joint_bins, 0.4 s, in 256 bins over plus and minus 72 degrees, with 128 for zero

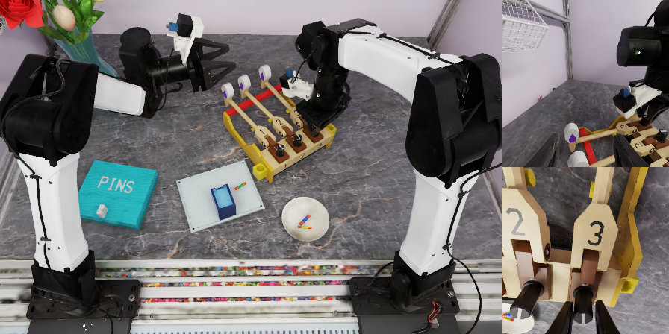R joints 22 113 92 -68 1 -20, 352 -164 88, 0 -1 -100, 66 -75 1, 20. L joints -14 123 69 58 61 -3, 466 40 190, 26 -96 3, -96 -26 1, 50. Camera -120 2 709, 51 -2 -86, -1 -100 1

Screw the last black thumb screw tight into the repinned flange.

128 128 128 128 128 128 33 128 128 128 128 128 128 141
